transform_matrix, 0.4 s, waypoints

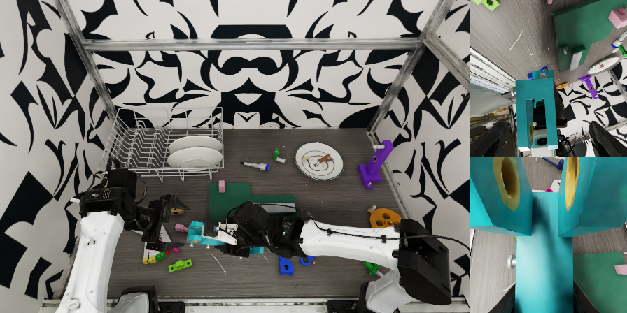R 174 105 143, 23 70 -68, 97 -9 24, 46. L 177 204 219, 15 -69 -70, 95 -10 31, 85. Camera -125 73 887, 63 -2 -78, -1 -100 1
right matrix: -0.105 0.967 0.231 0.174 0.709 -0.090 0.700 0.105 0.698 0.237 -0.676 0.143; gripper: 0.046
left matrix: 0.287 0.945 0.154 0.177 0.712 -0.103 -0.694 0.204 -0.641 0.310 -0.703 0.219; gripper: 0.085

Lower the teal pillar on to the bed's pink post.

right gripper: 0.032
left matrix: 0.248 0.961 0.119 0.166 0.695 -0.091 -0.714 0.200 -0.675 0.260 -0.690 0.220; gripper: 0.084
